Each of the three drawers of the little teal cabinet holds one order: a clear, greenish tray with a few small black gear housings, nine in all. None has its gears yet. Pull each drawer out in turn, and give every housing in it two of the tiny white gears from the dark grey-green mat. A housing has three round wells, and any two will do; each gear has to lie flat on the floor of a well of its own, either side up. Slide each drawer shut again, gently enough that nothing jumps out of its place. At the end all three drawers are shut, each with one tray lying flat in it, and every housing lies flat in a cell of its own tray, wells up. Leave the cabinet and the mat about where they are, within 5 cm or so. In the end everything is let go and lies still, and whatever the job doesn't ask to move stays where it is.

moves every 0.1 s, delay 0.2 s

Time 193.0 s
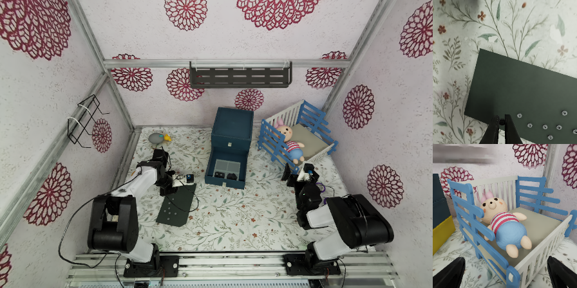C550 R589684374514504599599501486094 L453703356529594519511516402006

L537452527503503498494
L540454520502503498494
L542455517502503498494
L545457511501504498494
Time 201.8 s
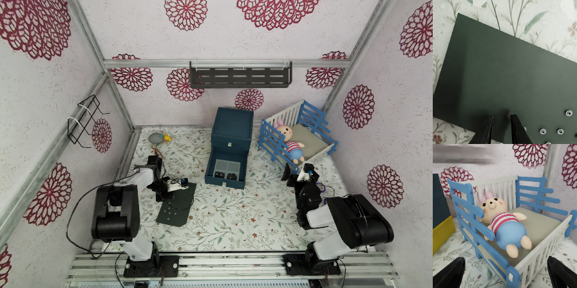C550 R589684374514504599599501486094 L446716351530595508520502402021

L502506493498501497500
L502504494499501497500
L502504494
L503503494
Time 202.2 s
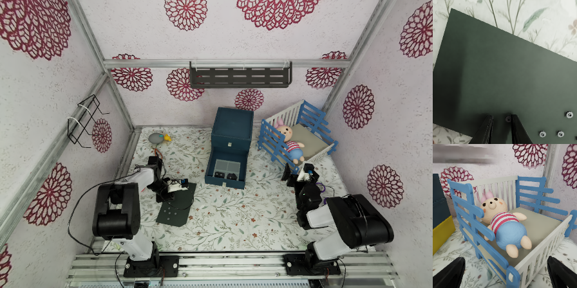C550 R589684374514504599599501486094 L446717350530595506520500402021

L503503494
L502502495
L501500498
hold
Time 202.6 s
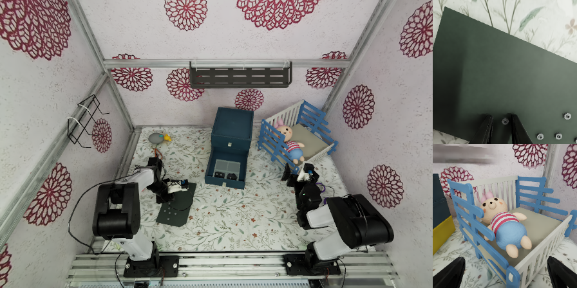C550 R589684374514504599599501486094 L446718349531595505520499402021

hold
hold
hold
L500500500500499500479
